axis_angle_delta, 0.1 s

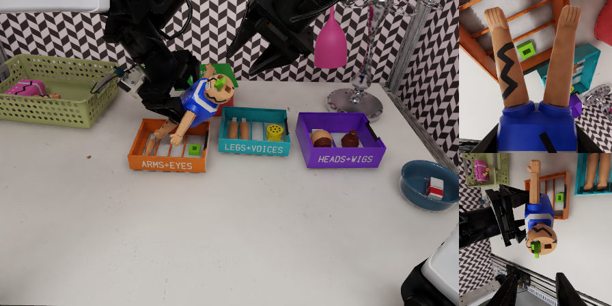R 301 -69 273, 23 58 -79, -6 -80 -60, 40. L 371 23 146, 17 -43 -89, 88 -34 34, 60. Camera -157 -24 480, 76 -5 -65, -4 -100 3

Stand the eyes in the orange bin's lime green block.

right position: 0.1 0.1 -0.1; rotation: 0.94 -0.32 -0.14 0.3; gripper: 4.1
left position: 0.0 0.0 0.0; gripper: 1.9
